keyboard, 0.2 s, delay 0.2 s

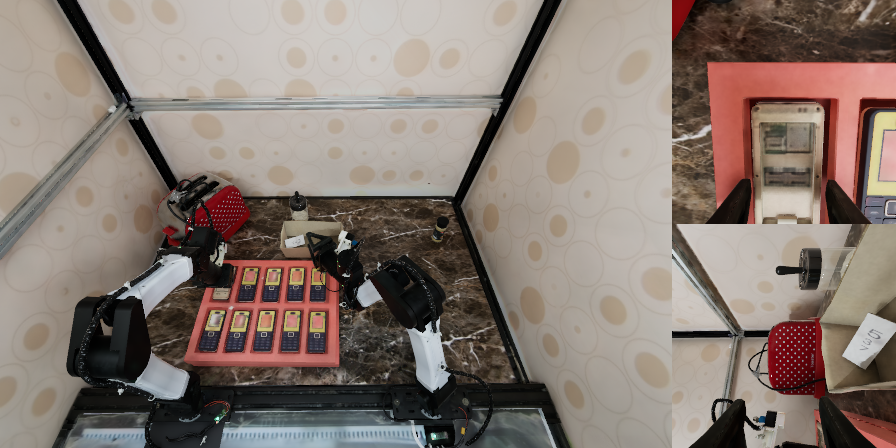R -75 745 554, -65 0 76, 0 100 0, 56. L -349 814 450, 0 96 29, 100 0 0, 52. Camera 885, 0 77 64, 100 0 0

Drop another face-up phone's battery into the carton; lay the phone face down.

L> d20 f1 s2 e1 x1
